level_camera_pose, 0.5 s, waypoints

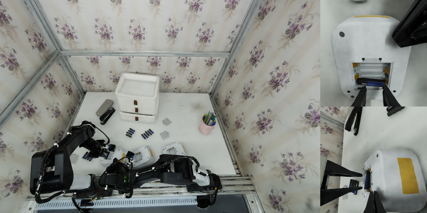R -230 817 270, -44 47 77, 63 77 -11, 0. L -300 829 308, 34 94 -6, -10 -2 -99, 20. Camera 882, 3 77 64, 100 -3 0
R443704317456547577563577489000 L425707327534594494490498401020

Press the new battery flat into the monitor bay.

L426710327534594496489500401020
